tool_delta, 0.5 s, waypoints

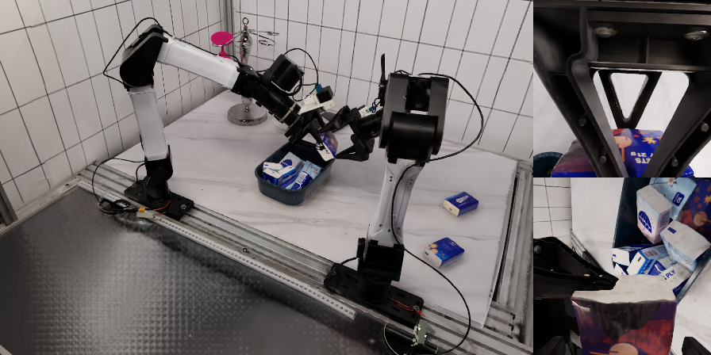R 169 539 881, -77 58 27, 56 82 -16, 77. L 144 536 893, 78 58 -23, -28 -1 -96, 63. Camera 718, 0 59 81, 100 -1 0

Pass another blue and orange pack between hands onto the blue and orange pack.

R505501511500502499499 L500500500500500500494
